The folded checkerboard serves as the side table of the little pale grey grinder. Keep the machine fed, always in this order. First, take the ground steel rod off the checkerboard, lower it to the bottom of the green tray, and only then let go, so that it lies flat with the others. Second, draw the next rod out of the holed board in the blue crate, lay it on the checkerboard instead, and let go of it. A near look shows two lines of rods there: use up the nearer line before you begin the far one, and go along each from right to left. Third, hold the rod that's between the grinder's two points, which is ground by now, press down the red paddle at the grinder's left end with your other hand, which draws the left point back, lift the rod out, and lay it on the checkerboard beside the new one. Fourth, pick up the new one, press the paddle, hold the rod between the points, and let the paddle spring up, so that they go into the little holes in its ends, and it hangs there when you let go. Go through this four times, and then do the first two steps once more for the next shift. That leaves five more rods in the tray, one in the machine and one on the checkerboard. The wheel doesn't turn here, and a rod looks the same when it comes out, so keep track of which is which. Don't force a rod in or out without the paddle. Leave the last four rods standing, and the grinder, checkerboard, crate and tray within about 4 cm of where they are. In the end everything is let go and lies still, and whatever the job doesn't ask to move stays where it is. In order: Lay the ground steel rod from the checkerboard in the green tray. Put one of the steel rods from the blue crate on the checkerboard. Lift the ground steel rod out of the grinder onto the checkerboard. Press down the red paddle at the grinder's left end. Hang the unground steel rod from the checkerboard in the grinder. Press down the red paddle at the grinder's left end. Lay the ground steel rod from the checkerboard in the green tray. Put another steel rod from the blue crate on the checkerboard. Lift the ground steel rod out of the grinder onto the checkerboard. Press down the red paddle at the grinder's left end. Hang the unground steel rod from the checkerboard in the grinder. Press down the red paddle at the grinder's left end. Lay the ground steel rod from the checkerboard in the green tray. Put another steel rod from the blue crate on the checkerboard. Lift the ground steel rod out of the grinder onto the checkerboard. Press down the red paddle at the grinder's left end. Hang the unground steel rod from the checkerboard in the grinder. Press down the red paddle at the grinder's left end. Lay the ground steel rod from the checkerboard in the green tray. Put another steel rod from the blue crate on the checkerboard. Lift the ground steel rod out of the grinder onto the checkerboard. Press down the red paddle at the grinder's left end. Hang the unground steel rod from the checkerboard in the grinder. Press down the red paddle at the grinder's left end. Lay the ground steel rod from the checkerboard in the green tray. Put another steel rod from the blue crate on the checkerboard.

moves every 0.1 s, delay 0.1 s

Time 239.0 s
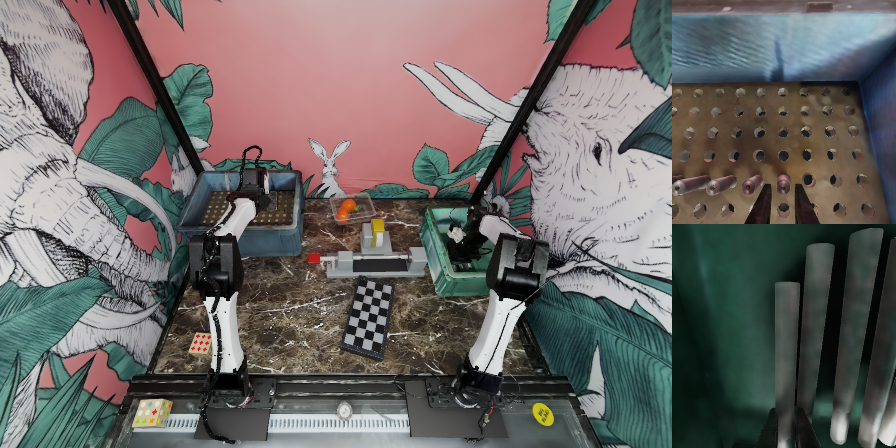C551 R604718380485599505599515500011 L436687430500571571600500501017

R489504516507501503490 L500524505
R489504513505501503490 L500522505
R489505511504501503490 L500519504
R490503510503501503490 L500514503
R489502508503501503490 L500510502
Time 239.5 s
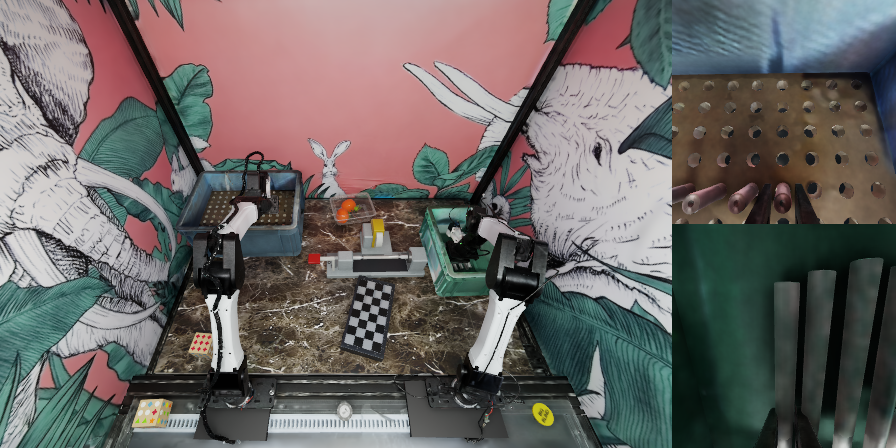C551 R604720383485598509599515501011 L436693431500571571600500501017

R489502507502500503490 L500509502
R489502507502501503490 L500509501
R489502507502501503490 L500509501
R489502507502501503490 L500510500
R489502507502501503490 L500509500
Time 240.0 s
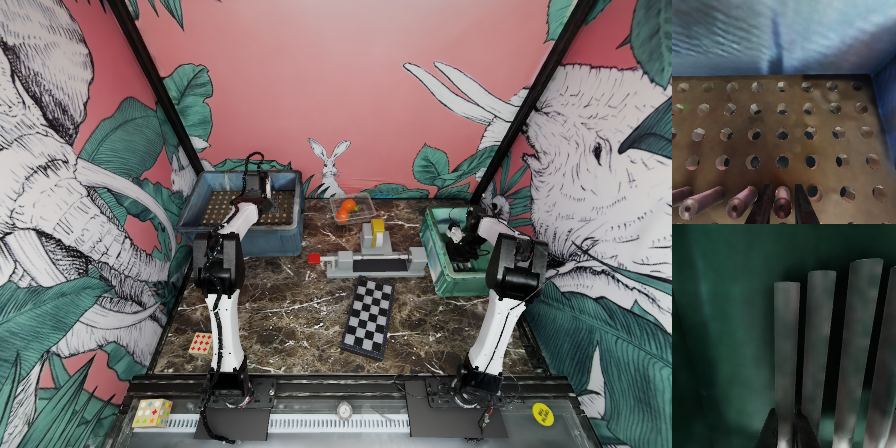C551 R604720383485598509599515501011 L436694431500570571600499501017

R489502507502500503490 L500505500
R489502507502501503490
R489502507502501503490
R489502507502501503490
R489502507502500503514
R489502507502500503507
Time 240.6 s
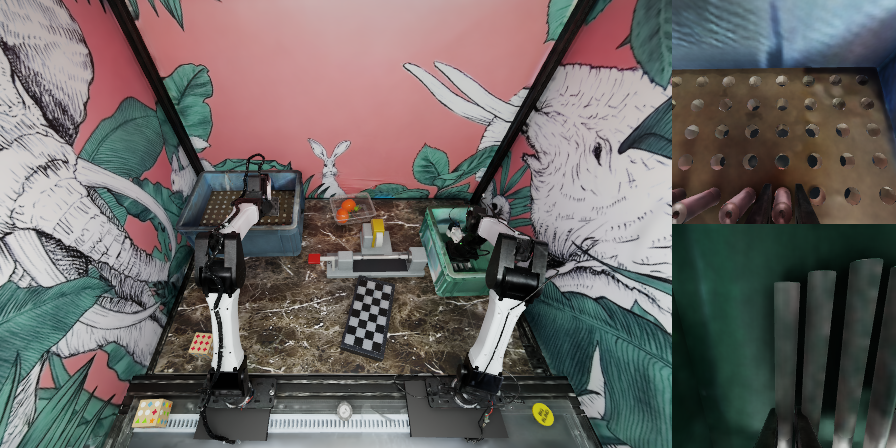C551 R604720383485598509599515501011 L436695431500571570600500501017

R489502507502501503505
R493503507
R492503507502501502500
R492503507502501502500
R492503507502501502500
R492503507502501502500 L499499500500499500495
R492503507502501502500 L499499500500499500495
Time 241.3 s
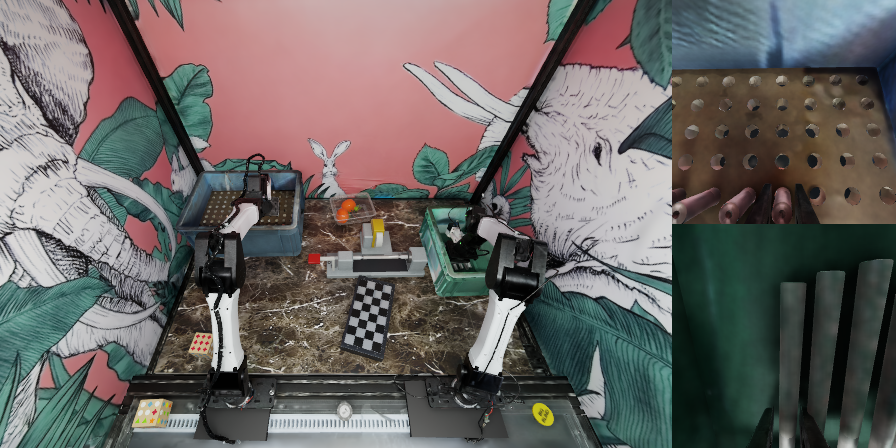C551 R603720383484598509599516501018 L436695431500571570600500501016

R493493507502501502500 L499499500500500500495
R493483507502501502500 L500499500500500500495
R495461507502501502500 L500499500500500500495
R498439509503501502500 L499499500500500500495
R500416512506501502500 L500499500500500500495
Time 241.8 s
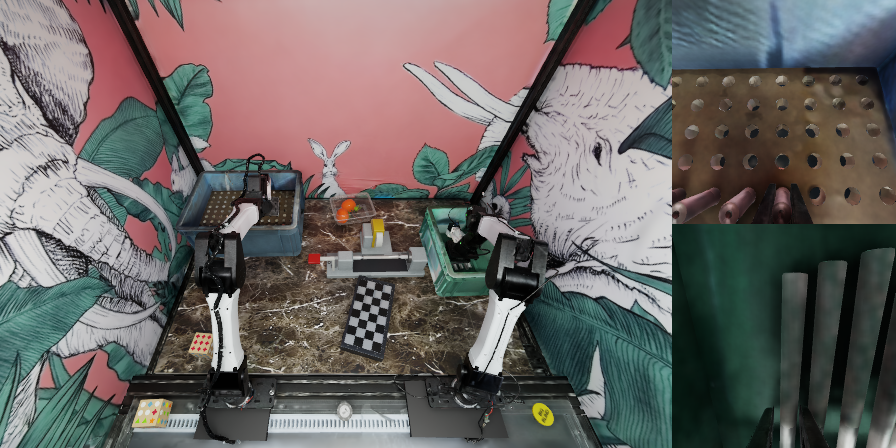C551 R603717382483598507599517501018 L436695431500571570600500501011

R501403509506501502500 L500499500500500500495
R499397502508501501505 L499492500500500500509
R498394497510500501505 L500485500
R494409492510500501521 L500470500
R492420492511499501518 L500455501
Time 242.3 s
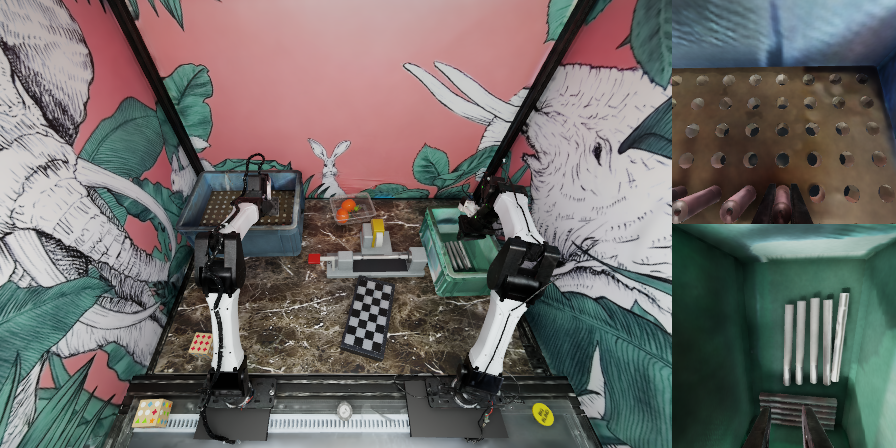C551 R606687388485598514599515501026 L436695431500572569600500501011

R491444492509499502510 L500441501503500500500
R491462495507499502500 L500434500504500500500
R492473498507499503500 L500427499507500500500
R493474501508499502500 L500421498509500500500
R493474504509500502500 L502420494513500500500
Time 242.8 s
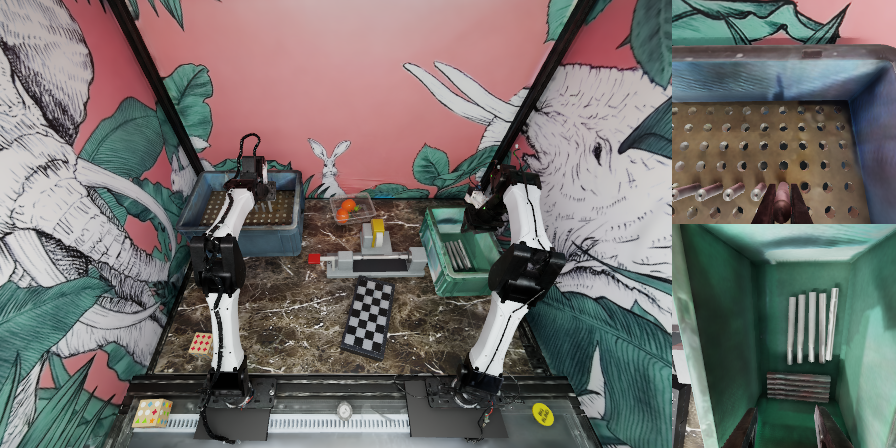C551 R606677385486598515599514502039 L436675433500570572600500501011

R493474504509500502500 L504418491516501501500
R493475505509500502500 L513422479514502502500
R495480504507500502500 L520417470513503504500
R496489503504500501500 L529416458511505505500
R498499501 L537420449509506506500
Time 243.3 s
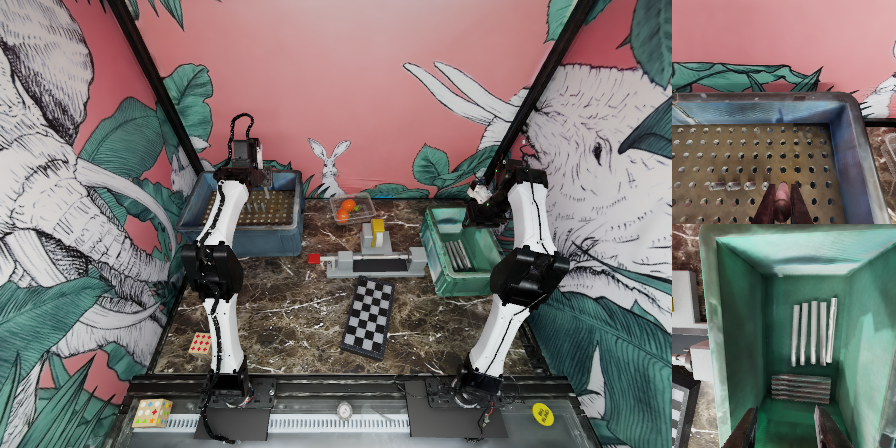C551 R604670385484596523599515503039 L438654429499562579600501500011

R499505501 L541434443508506506500
R500505501 L542449440506506507500
R500505501 L545470439507505506500
R500505501 L548481442509504506500
R500505500 L551488444512503504500
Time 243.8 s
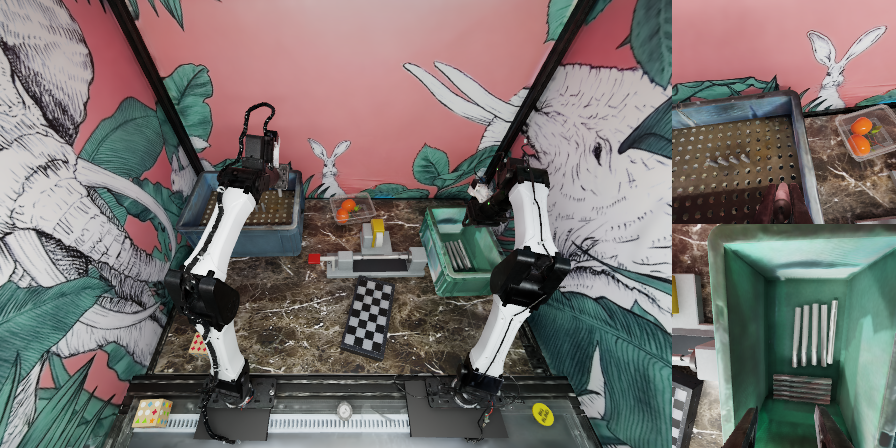C551 R604669385484596524599516504039 L458637407504558582599508489011

R501505500 L552481449516502501500
R501505500 L550482451519501498500
R501504501 L547486451520500496500
R501503501 L544495451520499494500
R501503501 L542499452520498493500
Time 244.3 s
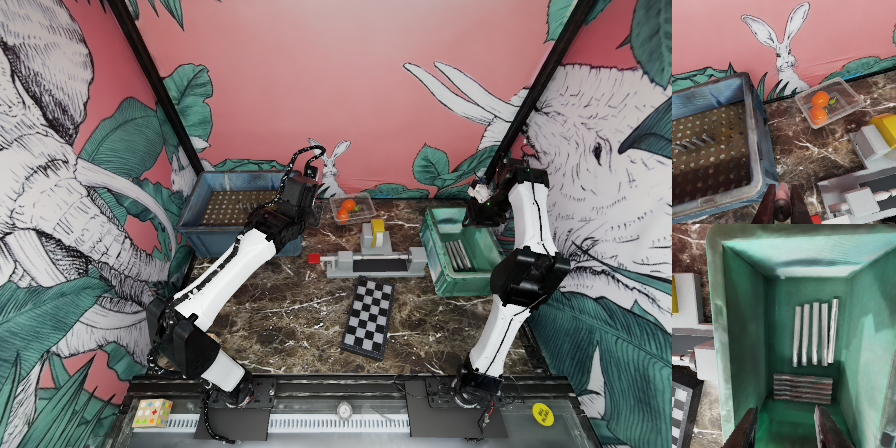C551 R604670385484596523599516503039 L482644382511552585596515478011

R501503501 L541502454520498491500
R501503501 L541502454520497489500
R501503500 L540503454519497487500
R501502500 L539503454518497485500
R500502500 L536508456517497484500
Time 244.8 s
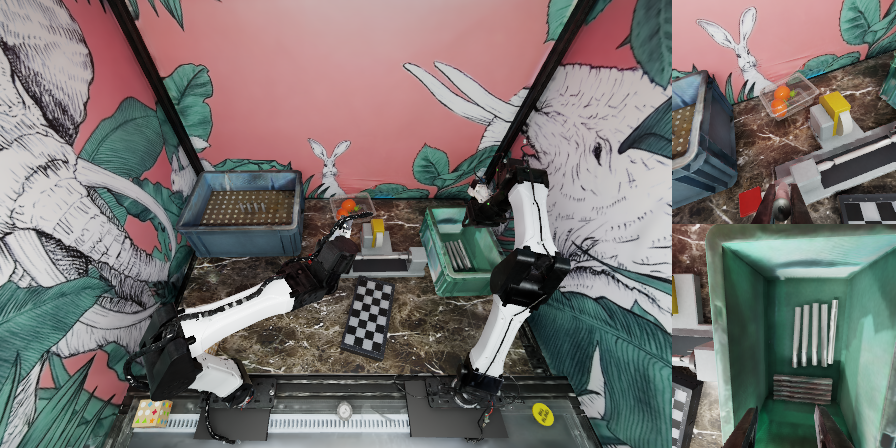C551 R604670385484596523599516503039 L504657360519540590594518472011

L535513457516496483500
L534524460514496483500
L534532461512497483500
L527534466511497483500
L522532471510497482500
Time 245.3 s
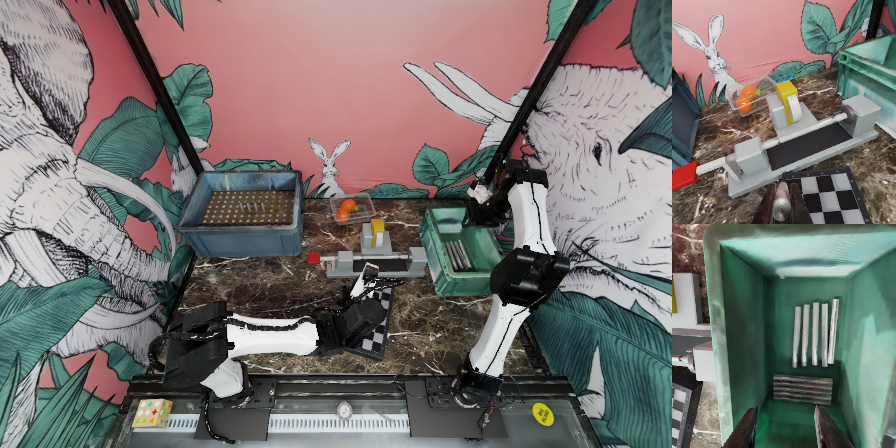C551 R604670386484596523599516503039 L521674340527526593594515468011

L513525481508496482500
L507519489506496483500
L500511494505496485500
L497508494504496488500
L494511490499497492500
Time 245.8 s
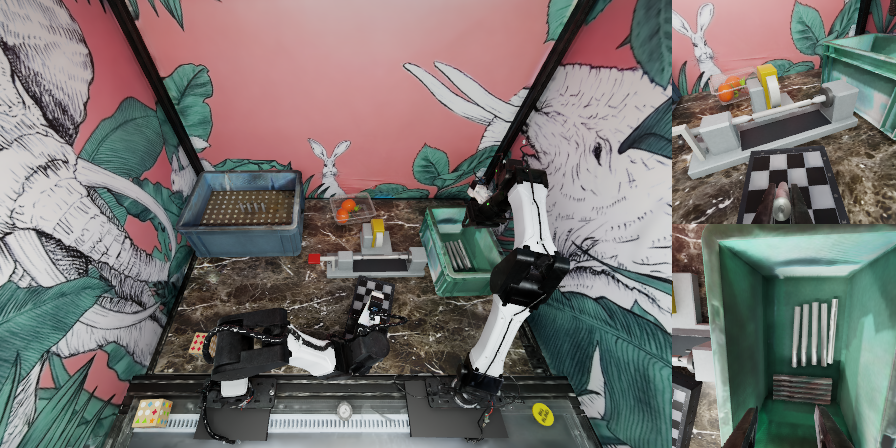C551 R604670386484596523599516503039 L526689333529517594595507470011

L494517485495499497500
L493524481487500502500
L491531478481501507500
L491535479476501509500
L490538480473501511500
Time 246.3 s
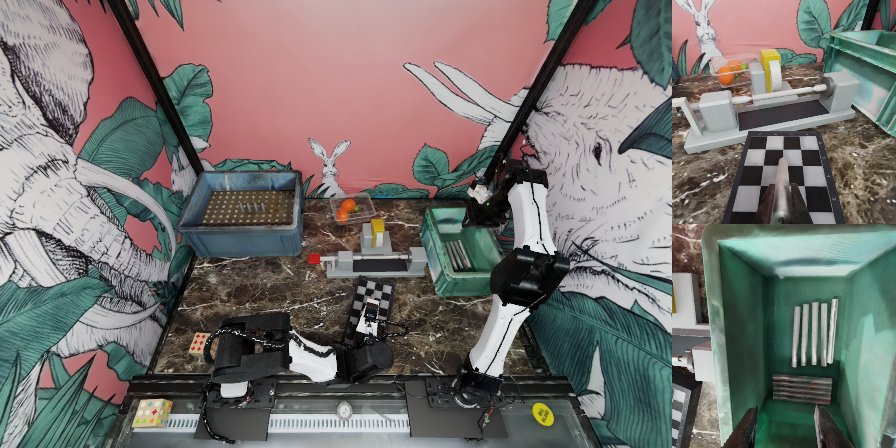C551 R604670386484596523599516503039 L526693328527524593596499473011

L489543481471502512500
L486544482470502513500
L486540485473501512500
L487535487476501510500
L488529491481500509500
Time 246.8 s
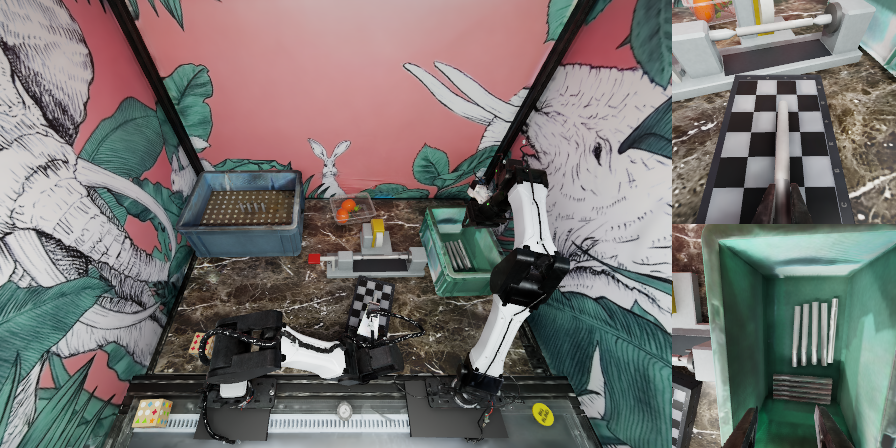C551 R604670385484596522599516503039 L526704323526553581596498471011

L489526493485500508500
L490520494490500508500
L491514495494500506500
L492509496496500505500
L492508497497500505500
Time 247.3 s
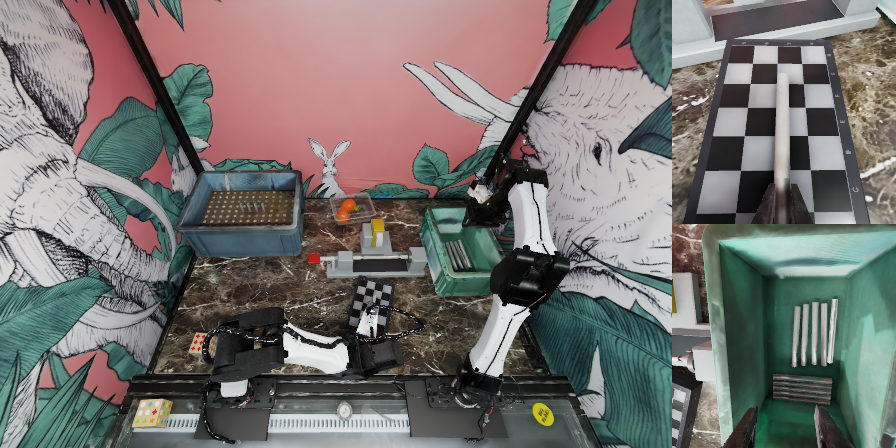C551 R604670385484596523599516503039 L525710321524564573596497471011

L492507498497500505500
L492507498498500505500
L493506499498500504500
L495505499499500503500
L495505499499500503500
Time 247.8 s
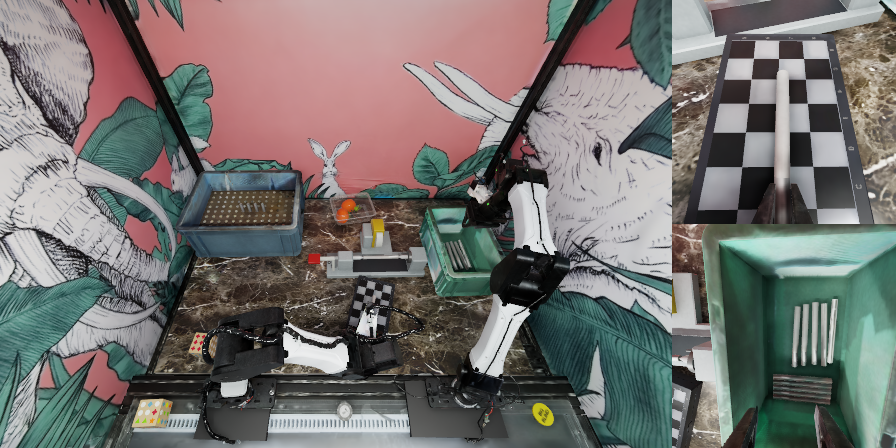C551 R604670385484596523599516503039 L524710321523565572596498471011

L495505499499500503500
L496505499499500503500
L496505499
L496505499
L496504499
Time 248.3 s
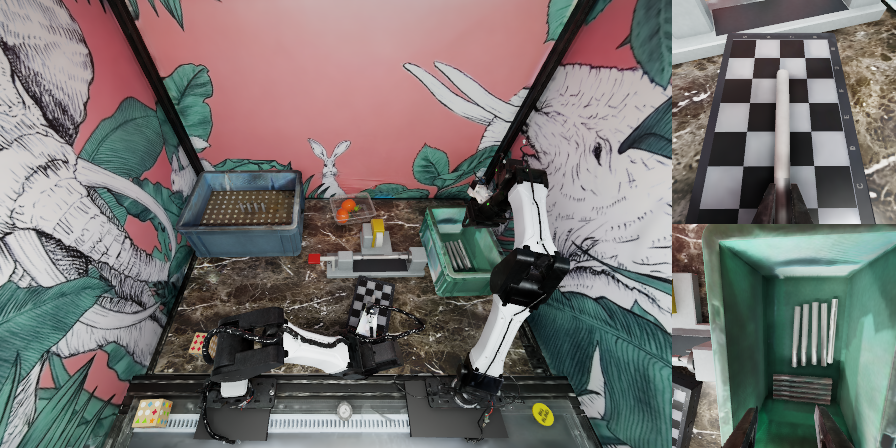C551 R604670385484596523599516503039 L524710321523565572596498471011

L496504499
L496504499
L497504499
L496503500500501502533
L496503500500501502533
L499493501500500501519
L500486501
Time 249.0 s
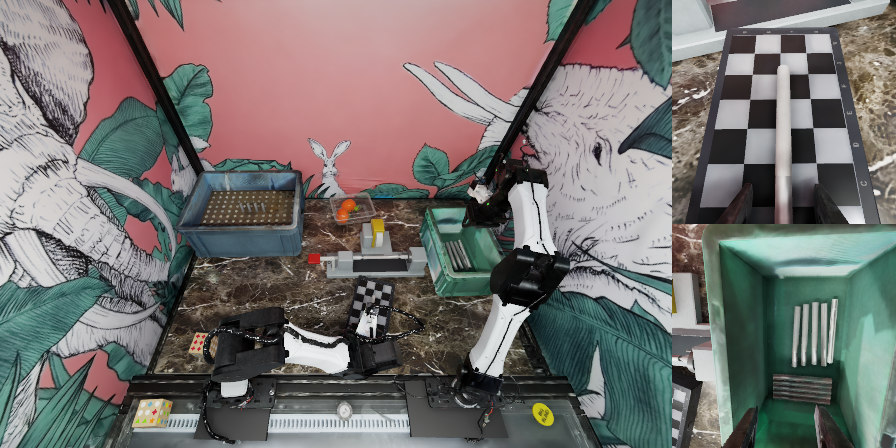C551 R604670385484596523599516503039 L523711321522566571596499471043

L500471499
L501455497
L502436492502500496500
L506419489503500492500
L507419489504499490500
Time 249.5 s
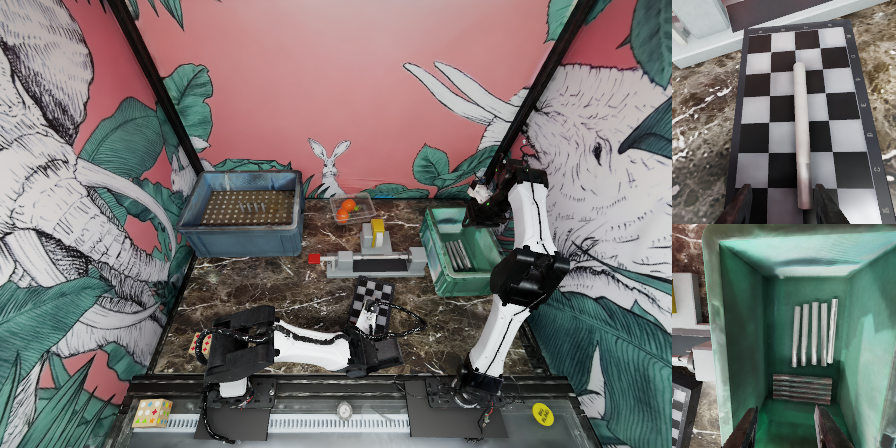C551 R604670385484596523599516503039 L519705319515571569595508471044

L505428488504499491500
L502450494505499493500
L502465498505499493500
L505472502505499491500
L509471503506499489500
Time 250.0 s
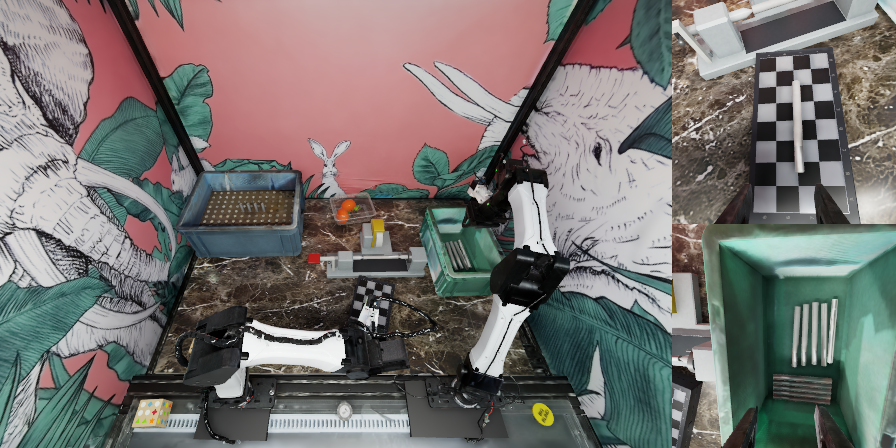C551 R604670385484596523599516503039 L518691315514572568595509470044

L511470503506499488500
L512470503506499488500
L512473503505499488500
L511480503504499491500
L508490502503499494500
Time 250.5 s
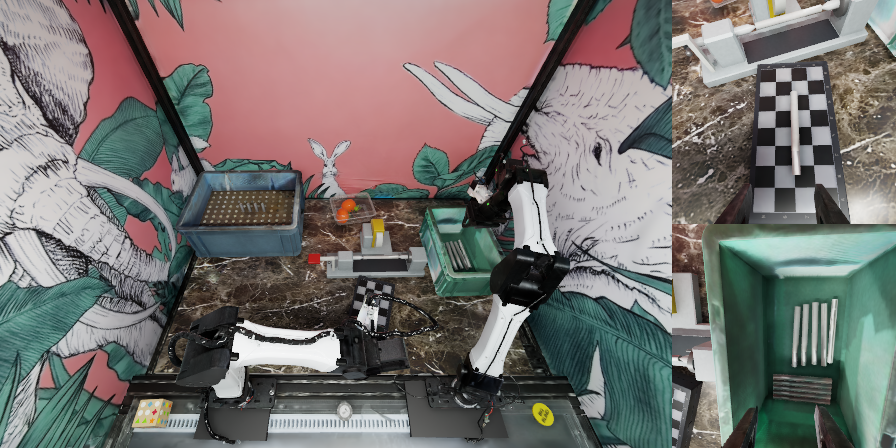C551 R604670385484596523599516503039 L519686315519569570596504471044

L505497501
L502500500
hold
L500502500
L500502500
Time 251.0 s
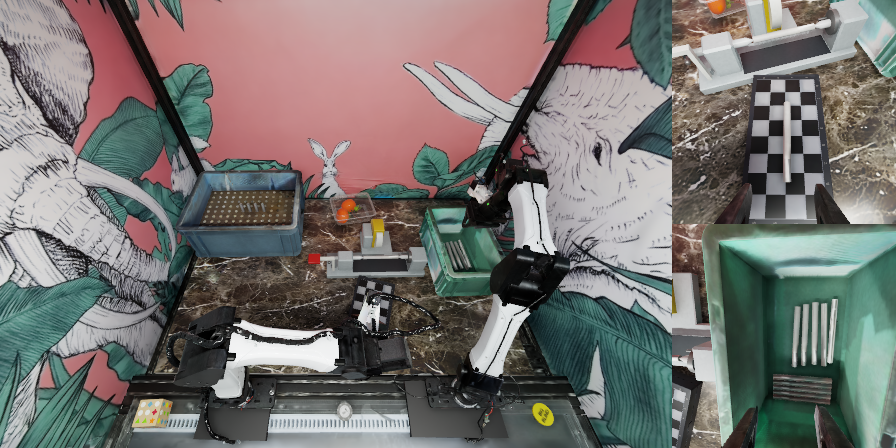C551 R604670385484596523599516503039 L521683316521566572596500472044

L500502500
L500502500
L499502500
L500502500
L500502500
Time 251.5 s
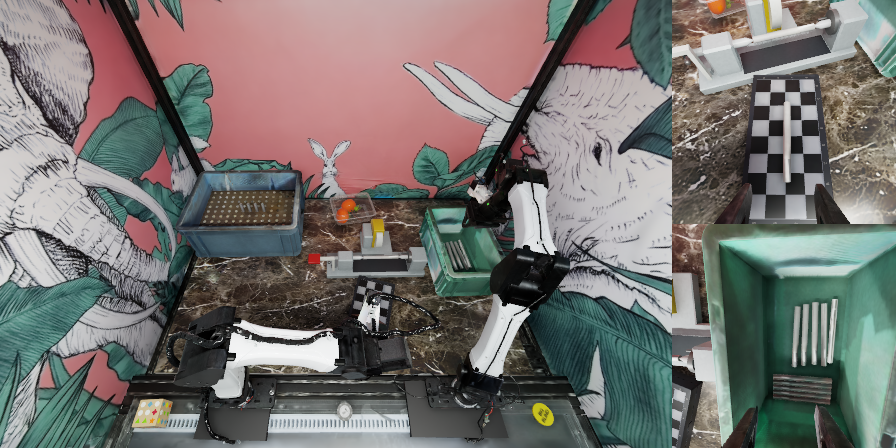C551 R604670385484596523599516503039 L521683316521566572596500472044

L500502500
L500502500
L500502499
L500502499
hold
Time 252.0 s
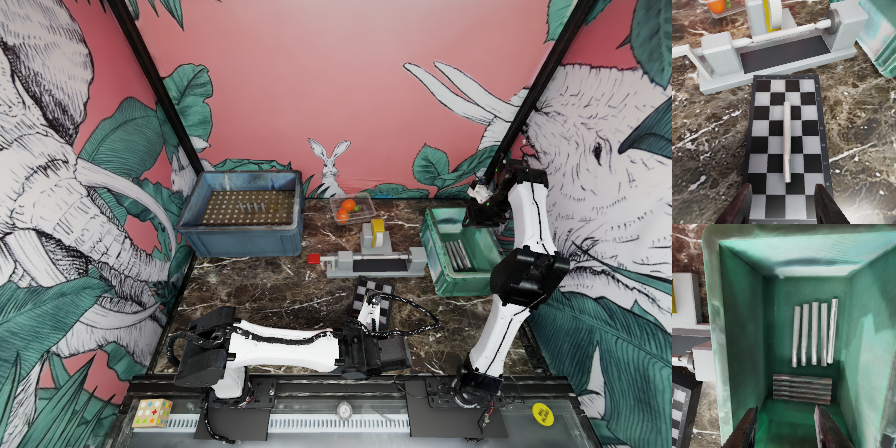C551 R604670385484596523599516503039 L521683316521566572596500472044

hold
hold
hold
hold
hold
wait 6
done
